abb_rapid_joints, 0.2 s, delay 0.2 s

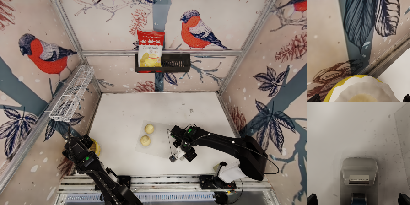R joints 50 88 56 -59 0 -77, 156 -119 68, -2 -2 -100, 80 60 -2, 90. L joints 50 39 23 -12 1 1, 181 520 173, 57 67 -47, 76 -65 -1, 90. Camera -111 71 887, 64 -1 -77, -1 -100 0
T_ROB_R: MoveAbsJ [50.3,87.9,55.6,-59.2,0.5,-76.8], vmax, fine, tool0;
T_ROB_R: g_MoveTo 89.6;
T_ROB_L: MoveAbsJ [50.3,39.2,23.3,-12.0,0.7,0.8], vmax, fine, tool0;
T_ROB_L: g_MoveTo 89.7;

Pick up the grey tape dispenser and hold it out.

T_ROB_R: MoveAbsJ [50.7,91.3,48.2,-47.2,0.7,-75.4], vmax, fine, tool0;
T_ROB_R: g_MoveTo 90.0;
T_ROB_L: MoveAbsJ [50.5,24.2,27.0,-31.4,1.6,0.6], vmax, fine, tool0;
T_ROB_L: g_MoveTo 90.2;
